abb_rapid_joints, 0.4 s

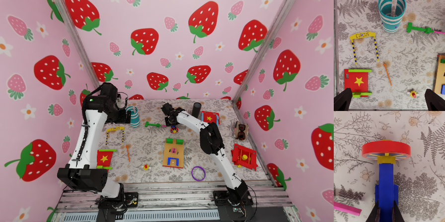R joints 39 143 126 -51 20 24, 484 -1 47, 48 -5 -87, 13 -98 13, 16. L joints -3 87 106 -85 -2 -3, 314 296 295, 40 0 -91, 0 -100 0, 96. Camera -132 66 863, 67 -2 -74, -2 -100 1
T_ROB_R: MoveAbsJ [38.7,143.1,126.2,-51.2,20.1,23.8], vmax, fine, tool0;
T_ROB_R: g_MoveTo 15.9;
T_ROB_L: MoveAbsJ [-3.3,86.9,106.2,-85.0,-1.5,-2.5], vmax, fine, tool0;
T_ROB_L: g_MoveTo 96.2;

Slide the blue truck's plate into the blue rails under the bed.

T_ROB_R: MoveAbsJ [38.7,142.1,128.6,-53.7,20.1,23.8], vmax, fine, tool0;
T_ROB_R: g_MoveTo 0.0;
